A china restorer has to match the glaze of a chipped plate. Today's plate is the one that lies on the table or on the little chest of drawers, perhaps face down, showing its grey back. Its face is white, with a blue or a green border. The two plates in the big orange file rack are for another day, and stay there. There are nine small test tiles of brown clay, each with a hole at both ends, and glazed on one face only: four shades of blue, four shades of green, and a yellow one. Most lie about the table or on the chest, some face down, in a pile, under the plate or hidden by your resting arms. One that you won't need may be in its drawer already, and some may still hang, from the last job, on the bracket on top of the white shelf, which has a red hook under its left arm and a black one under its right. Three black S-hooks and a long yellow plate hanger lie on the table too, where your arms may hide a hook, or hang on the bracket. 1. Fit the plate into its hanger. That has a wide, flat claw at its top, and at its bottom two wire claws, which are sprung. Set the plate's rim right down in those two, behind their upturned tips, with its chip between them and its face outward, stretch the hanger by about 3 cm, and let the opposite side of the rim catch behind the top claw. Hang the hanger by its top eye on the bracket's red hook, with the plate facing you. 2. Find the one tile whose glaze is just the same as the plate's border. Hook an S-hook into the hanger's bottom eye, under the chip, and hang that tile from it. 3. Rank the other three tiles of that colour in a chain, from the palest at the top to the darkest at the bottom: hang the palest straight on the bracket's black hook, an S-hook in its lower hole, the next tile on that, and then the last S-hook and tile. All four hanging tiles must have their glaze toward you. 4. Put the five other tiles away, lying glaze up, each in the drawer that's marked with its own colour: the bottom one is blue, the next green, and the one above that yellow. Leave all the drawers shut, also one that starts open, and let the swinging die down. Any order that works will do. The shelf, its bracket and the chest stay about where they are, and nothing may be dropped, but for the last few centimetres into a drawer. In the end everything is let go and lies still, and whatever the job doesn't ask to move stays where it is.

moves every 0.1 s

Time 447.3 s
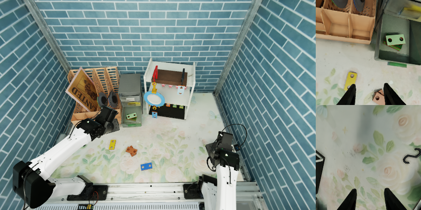C550 R575696325515590541524538410043 L434688358496583556596487526043

R515539473477534516500 L434543478473500497500
R516538472477534516500 L435542478473500497500
R514537471478534517500 L435543478473500497500
R511536471478532517500 L436546477471501496500
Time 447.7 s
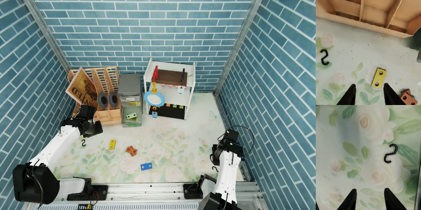C550 R582706319511598517484518403043 L409699354495593536592490538043

R508535471478531517500 L435547476471500496500
R501525478484520512500 L441541477473500495500
R497514484491511507500 L448531482477500495500
R494505489496504503500 L459521488483500496500
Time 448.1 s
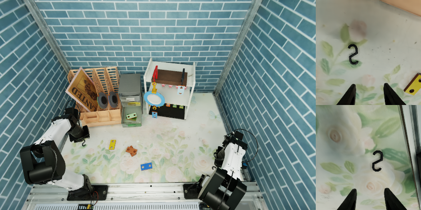C550 R585712316502600502463503407043 L390711348497599512589497545043

R493504489496502503500 L465516490486499497500
R492505489496501503500 L481510490489500497500
R492505489496500503500 L492505492492501498500
R492505489496500503500 L500501493494501498500
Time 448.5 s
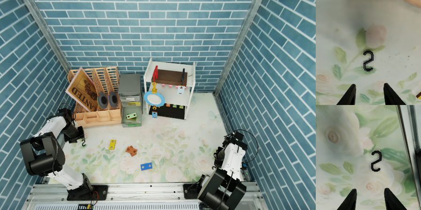C550 R585713315501600502462502408043 L381715347498600505588499547043

R493503491496500502500 L501500493495501498500
R495501494497500502500 L502500493495500498500
R497500497 L502500493495500498500
R499500498 L502501494496500498500
